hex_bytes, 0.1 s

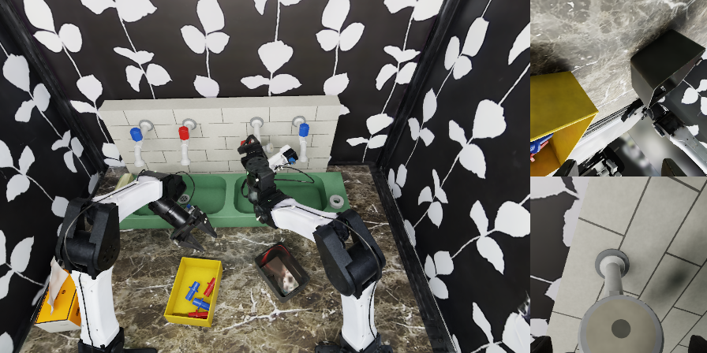R -21 604 653, -4 3 100, 37 93 -1, 94. L -171 768 434, 71 62 -35, 71 -59 39, 56. Camera 889, 0 74 67, 100 0 0

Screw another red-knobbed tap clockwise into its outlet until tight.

80080080080180360503280080080080080080067C
